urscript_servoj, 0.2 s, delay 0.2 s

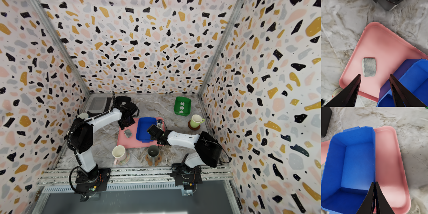R joints 51 78 38 -20 23 54, 240 -109 67, 60 11 -79, -9 -97 -20, 4. L joints -37 106 81 -59 -11 -68, 311 111 92, 22 8 -97, 51 -86 4, 59. Camera -180 -62 891, 64 -9 -76, -8 -100 5
servoj([0.8964, 1.3651, 0.6586, -0.3550, 0.3992, 0.9500]) # right
rq_move(243) # right
servoj([-0.6516, 1.8527, 1.4173, -1.0293, -0.1996, -1.1820]) # left
rq_move(92) # left

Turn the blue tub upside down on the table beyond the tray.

servoj([0.8670, 1.2523, 1.0155, -0.7606, 0.3645, 0.9649]) # right
rq_move(255) # right
servoj([-0.8626, 1.6625, 1.6559, -1.2777, -0.4114, -1.2478]) # left
rq_move(91) # left
